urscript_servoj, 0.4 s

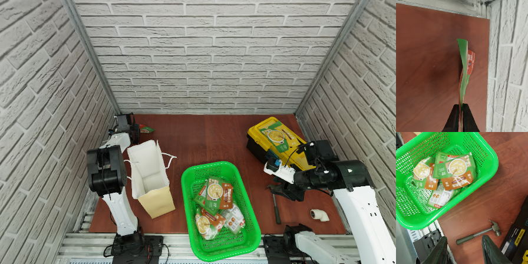R joints 7 56 73 -90 -27 -55, 150 -210 254, 21 49 -85, 91 -41 -1, 40. L joints 12 113 78 -9 2 -77, 521 403 92, 69 11 -71, 72 -8 69, 3. Camera -121 59 883, 63 1 -78, 1 -100 0
servoj([0.1255, 0.9752, 1.2809, -1.5660, -0.4629, -0.9527]) # right
rq_move(139) # right
servoj([0.2055, 1.9765, 1.3593, -0.1641, 0.0313, -1.3460]) # left
rq_move(245) # left

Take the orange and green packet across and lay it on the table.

rq_move(141) # right
servoj([0.2097, 1.9735, 1.3598, -0.1811, 0.0351, -1.3377]) # left
rq_move(170) # left
